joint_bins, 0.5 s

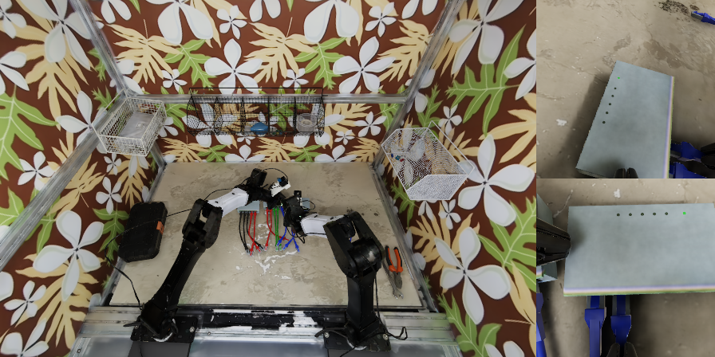R joints 28 114 62 -2 20 25, 428 -134 21, 62 -4 -78, -5 -100 0, 6. L joints -28 153 121 -12 46 24, 498 -96 36, 8 -86 -50, -97 -19 17, 0. Camera -97 -48 886, 65 4 -76, 4 -100 -2

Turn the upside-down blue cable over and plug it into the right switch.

126 128 130 135 128 126 0 128 131 131 124 128 129 0
